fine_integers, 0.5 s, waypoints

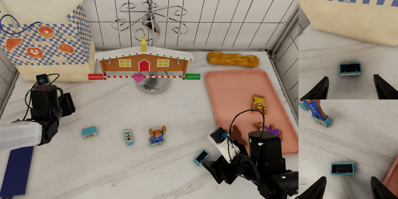R 233 -201 57, 51 47 -72, 66 -75 -2, 74. L 439 327 57, 78 25 -58, 30 -95 0, 73. Camera 4 5 714, 56 -1 -83, -1 -100 1
23293,-20062,5668,-25057,-9403,-10065,7391,43859,32719,5746,-26432,-4079,-13602,7283

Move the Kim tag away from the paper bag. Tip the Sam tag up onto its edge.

22998,-19497,6382,-24783,-9833,-10068,7346,44324,32954,5703,-26351,-4382,-13392,7194
